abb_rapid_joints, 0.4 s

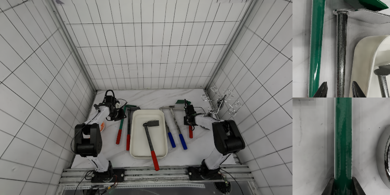R joints 9 99 51 -21 19 14, 357 -302 19, 38 -27 -88, -19 -96 21, 22. L joints -1 100 72 -46 22 -10, 369 236 93, 24 -38 -89, 5 -91 40, 34. Camera -106 59 896, 64 -1 -77, -2 -100 -1
T_ROB_R: MoveAbsJ [9.3,99.0,51.1,-21.1,18.8,14.5], vmax, fine, tool0;
T_ROB_R: g_MoveTo 22.1;
T_ROB_L: MoveAbsJ [-1.1,99.9,71.7,-46.2,21.7,-10.3], vmax, fine, tool0;
T_ROB_L: g_MoveTo 34.4;

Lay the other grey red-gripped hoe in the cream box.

T_ROB_R: MoveAbsJ [9.4,97.1,52.5,-25.1,18.5,14.5], vmax, fine, tool0;
T_ROB_R: g_MoveTo 50.3;
T_ROB_L: MoveAbsJ [-3.9,103.2,66.8,-34.9,21.2,-11.7], vmax, fine, tool0;
T_ROB_L: g_MoveTo 34.3;
